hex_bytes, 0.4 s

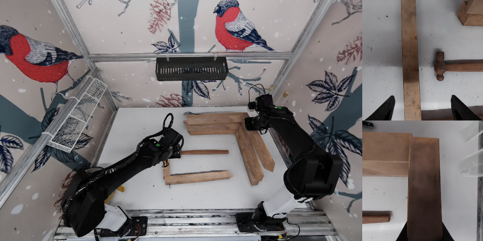R 375 623 476, 8 90 43, 100 -9 2, 30. L -68 672 355, 3 87 49, 100 -5 3, 76. Camera 798, 0 77 64, 100 1 0

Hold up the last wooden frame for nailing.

7FD80080E8037FD805FFF7C17D382383D7C280A33D
